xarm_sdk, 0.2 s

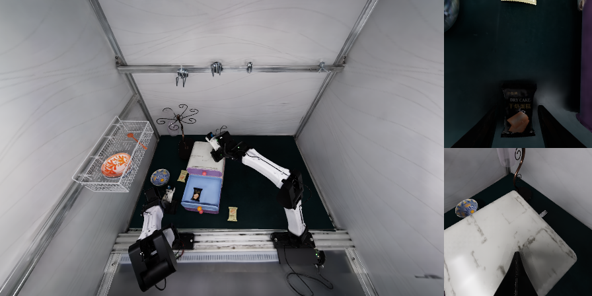R 403 107 240, 51 52 -68, 71 -70 0, 0. L 182 355 21, 40 -7 -91, -17 -99 0, 59. Camera -111 63 903, 64 -1 -77, -1 -100 0
right.set_servo_cartesian([403.3, 106.9, 240.1, -179.7, -46.9, 45.5])
right.set_gripper_position(0)
left.set_servo_cartesian([182.1, 355.0, 21.2, 179.9, -24.1, -9.5])
left.set_gripper_position(563)

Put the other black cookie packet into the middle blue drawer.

right.set_servo_cartesian([403.6, 107.1, 231.2, -179.9, -45.8, 45.4])
left.set_servo_cartesian([179.4, 353.6, 15.5, 179.2, -23.3, -9.2])
left.set_gripper_position(508)
